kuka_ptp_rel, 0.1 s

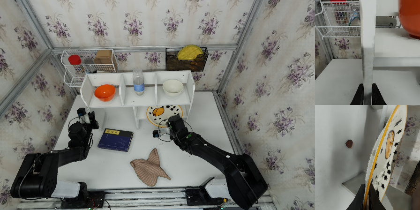R joints 31 75 42 -3 15 -81, 342 -142 148, 80 18 -57, 55 17 82, 4. L joints 0 82 23 56 -1 -1, 400 308 190, 100 3 -5, 3 -100 0, 10. Camera -144 -63 876, 66 -1 -75, -2 -100 -1

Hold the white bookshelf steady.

R: PTP_REL {A1 -0.36, A2 1.38, A3 0.56, A4 0.65, A5 -0.37, A6 -0.07}
R: GRIP(0.0)
L: GRIP(0.0)
